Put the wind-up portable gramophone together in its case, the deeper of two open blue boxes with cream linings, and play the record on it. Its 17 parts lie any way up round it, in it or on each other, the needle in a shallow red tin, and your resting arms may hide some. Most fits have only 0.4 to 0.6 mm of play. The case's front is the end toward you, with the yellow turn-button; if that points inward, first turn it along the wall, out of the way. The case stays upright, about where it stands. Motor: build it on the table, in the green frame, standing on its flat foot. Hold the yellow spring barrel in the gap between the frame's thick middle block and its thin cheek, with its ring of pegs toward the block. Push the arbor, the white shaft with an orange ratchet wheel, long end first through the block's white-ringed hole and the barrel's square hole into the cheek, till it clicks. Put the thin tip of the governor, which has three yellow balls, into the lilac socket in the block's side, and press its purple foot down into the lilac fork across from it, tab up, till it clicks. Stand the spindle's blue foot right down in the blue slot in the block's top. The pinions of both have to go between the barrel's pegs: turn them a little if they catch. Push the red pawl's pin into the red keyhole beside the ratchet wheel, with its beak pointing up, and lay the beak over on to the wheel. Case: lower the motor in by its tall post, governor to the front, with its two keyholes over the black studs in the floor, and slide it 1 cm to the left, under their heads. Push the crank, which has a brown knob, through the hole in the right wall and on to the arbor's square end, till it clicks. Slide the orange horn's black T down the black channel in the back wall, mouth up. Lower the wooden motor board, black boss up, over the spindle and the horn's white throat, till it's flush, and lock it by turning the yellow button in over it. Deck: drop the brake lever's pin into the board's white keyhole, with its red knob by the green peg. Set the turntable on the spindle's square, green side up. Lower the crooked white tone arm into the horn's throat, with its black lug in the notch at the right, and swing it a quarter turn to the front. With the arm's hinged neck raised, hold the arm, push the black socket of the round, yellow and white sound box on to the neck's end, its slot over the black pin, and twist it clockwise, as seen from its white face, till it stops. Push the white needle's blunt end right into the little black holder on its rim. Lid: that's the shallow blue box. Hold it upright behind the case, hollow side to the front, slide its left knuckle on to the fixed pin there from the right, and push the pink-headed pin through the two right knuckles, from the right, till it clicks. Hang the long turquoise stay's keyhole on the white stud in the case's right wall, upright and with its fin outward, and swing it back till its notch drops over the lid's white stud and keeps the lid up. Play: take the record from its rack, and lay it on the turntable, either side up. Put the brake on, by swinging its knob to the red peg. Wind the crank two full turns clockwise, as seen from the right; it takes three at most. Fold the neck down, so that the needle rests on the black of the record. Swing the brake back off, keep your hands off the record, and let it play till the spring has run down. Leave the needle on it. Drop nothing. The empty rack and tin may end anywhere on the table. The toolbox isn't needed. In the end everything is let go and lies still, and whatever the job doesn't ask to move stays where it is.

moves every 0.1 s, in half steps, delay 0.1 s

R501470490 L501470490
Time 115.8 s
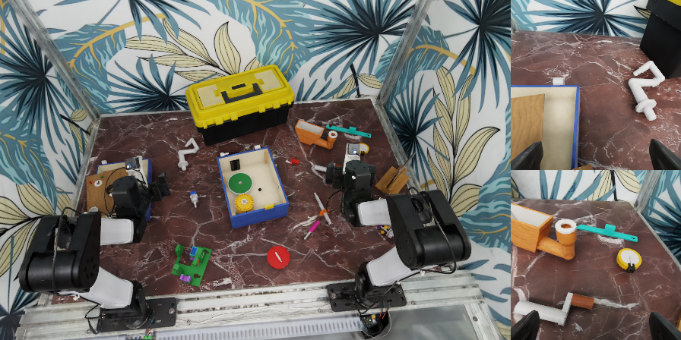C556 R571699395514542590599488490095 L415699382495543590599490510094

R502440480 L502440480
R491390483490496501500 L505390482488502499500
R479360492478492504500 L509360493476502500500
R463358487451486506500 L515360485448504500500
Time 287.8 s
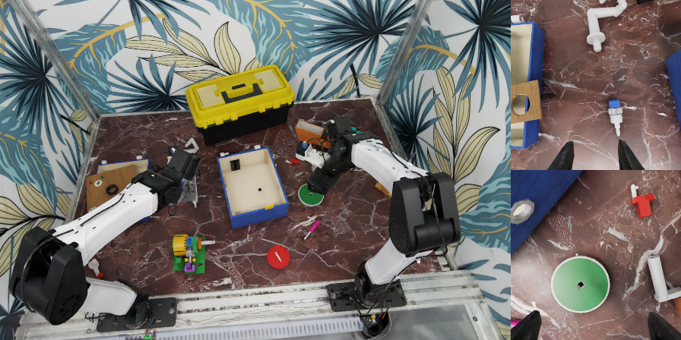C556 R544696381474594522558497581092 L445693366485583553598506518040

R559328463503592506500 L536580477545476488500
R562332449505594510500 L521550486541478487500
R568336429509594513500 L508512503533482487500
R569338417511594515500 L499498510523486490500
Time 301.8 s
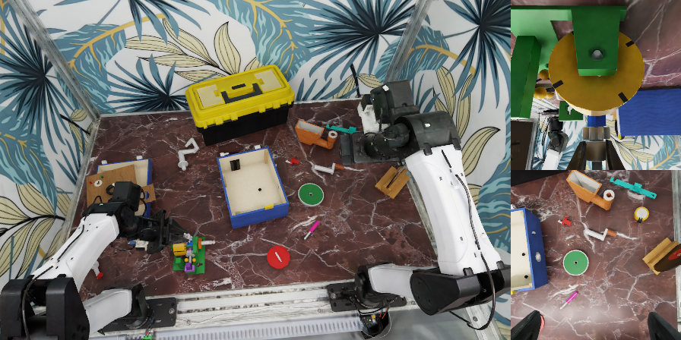C556 R560646368493587549599502510092 L450698331571569513484499599019

L498496498
L498496498
hold
L500502500
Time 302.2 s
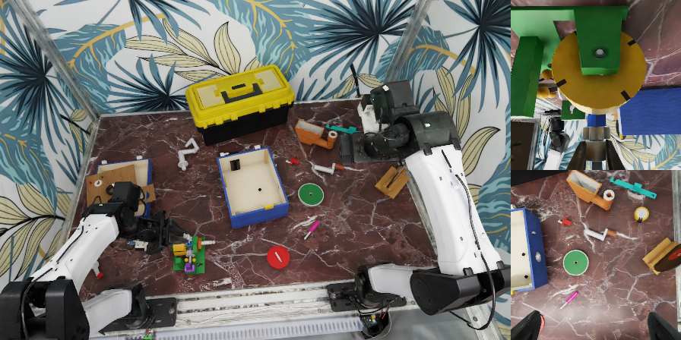C556 R560646368493587549599502510092 L450698331571569512485498599019

L500508502
L500508502
L500508502
L500508500
L500508500
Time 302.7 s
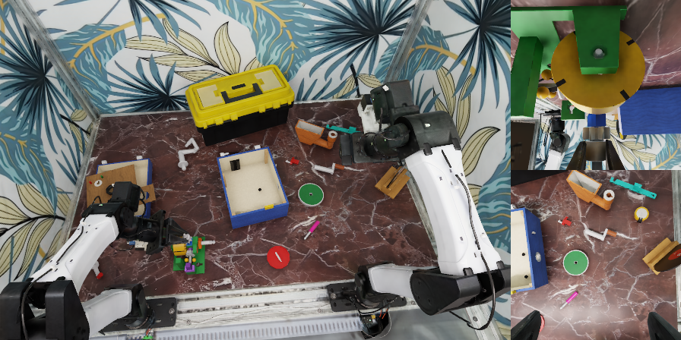C556 R560646368493587549599502510092 L450698331571569513485497599019

L500508498
L500508498
L500506496
L500504498
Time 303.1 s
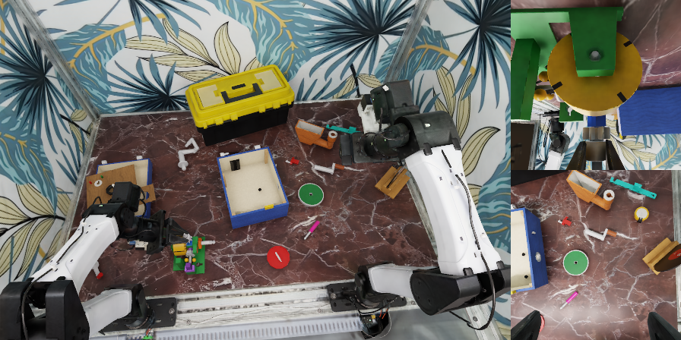C556 R560646368493587549599502510092 L450698331571569513485496599019

hold
hold
hold
hold
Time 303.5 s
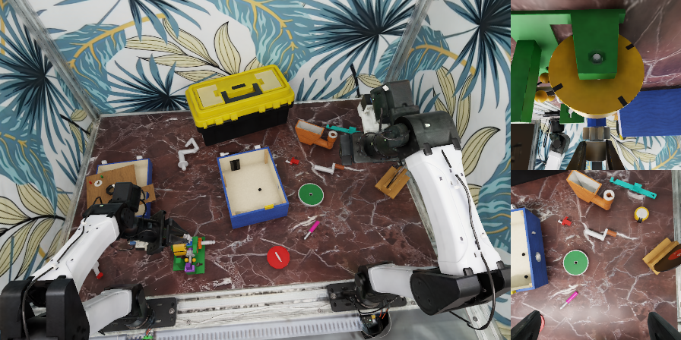C556 R560646368493587549599502510092 L450699331571569513485497599019

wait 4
L500498500498506502490
L500496502496510502490
L500494502498518504490
L500488504502526502490
L498488502504534502490
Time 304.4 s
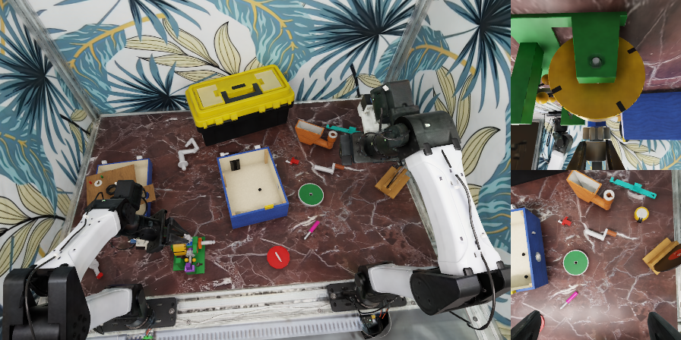C556 R560646368493587549599502510092 L449699331571570508489500599019

L500488500504542502490
L500488498504548502490
L500488494504552500490
L499488492506554500490
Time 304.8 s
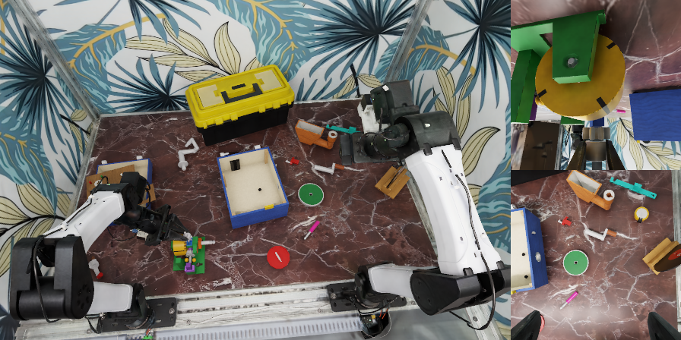C556 R560646368493587549599502510092 L450699333571570494508500600019

L499490490504554500490
L499490488504556500490
L499490486502556500490
L497490486500556500490
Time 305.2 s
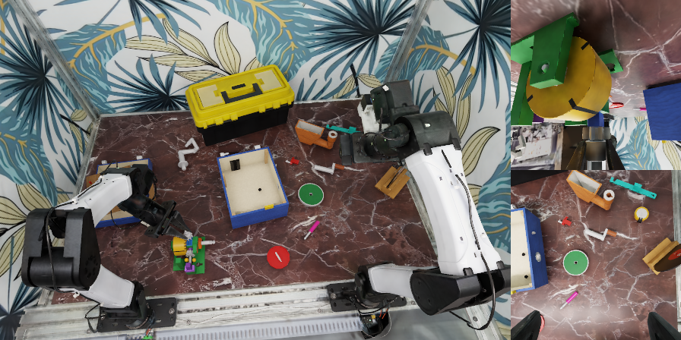C556 R560646368493587549599502510092 L450699334567571478533498594019

L497488484498554502490
L497490484498554502490
L496490482498554502490
L495490484496554502490
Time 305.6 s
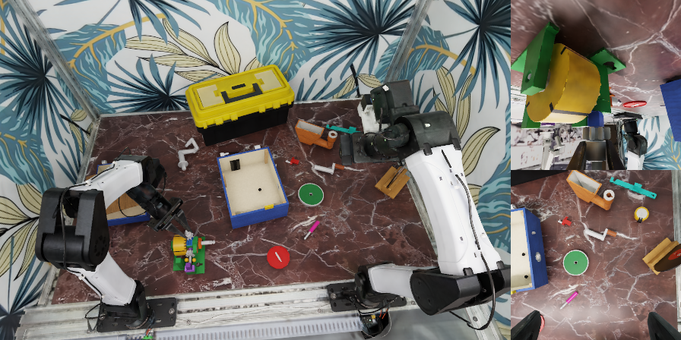C556 R560646368493587549599502510092 L451699334559572463556496583019

L493490483496554502490
L493492485496550502490
L493494485496546502490
L493494487496538502490
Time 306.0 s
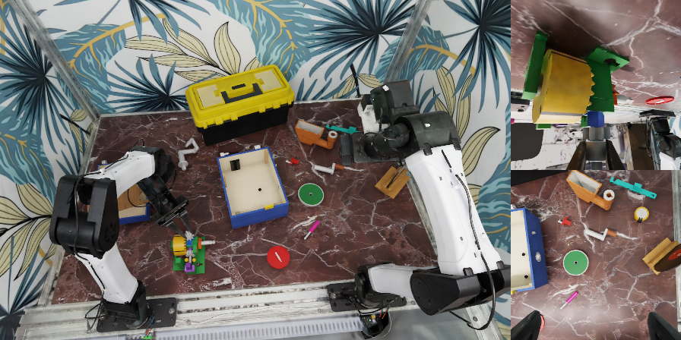C556 R560646368493587549599502510092 L451699334548572450575496566019

L493496487496532502490
L493496489496522502490
L493496489496514504490
L493496491496508504490
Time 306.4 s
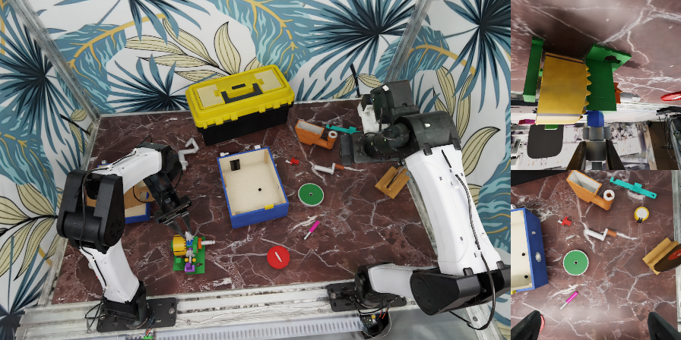C556 R560646368493587549599502510092 L452699334542572444583495556019

L495496492494506503490
L495496492494506503490
L495496494496504504490
L496496496
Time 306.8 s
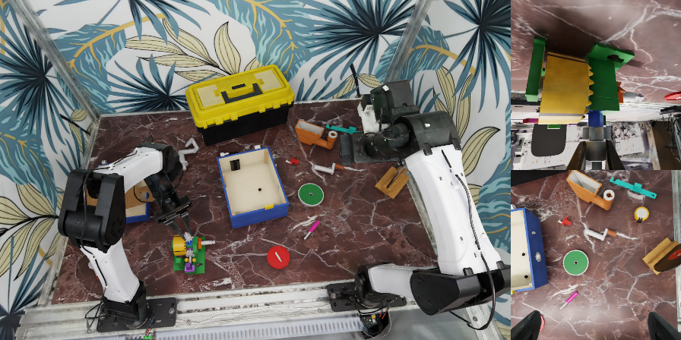C556 R560646368493587549599502510092 L451699333540571443584497554019

L498496498
L500496500
L502496500
L502496500
